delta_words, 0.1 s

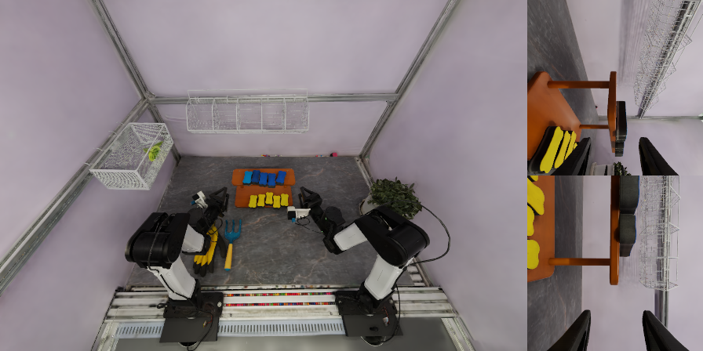R 168 652 436, -43 0 90, 0 -100 0, 49. L -170 649 433, 41 -1 91, -1 -100 0, 49. Camera 794, 0 77 64, 100 0 0

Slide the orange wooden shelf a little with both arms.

R left 5 down 2 away 7 tipaway 0 close 1 L right 3 down 1 away 8 tipaway 0 close 1
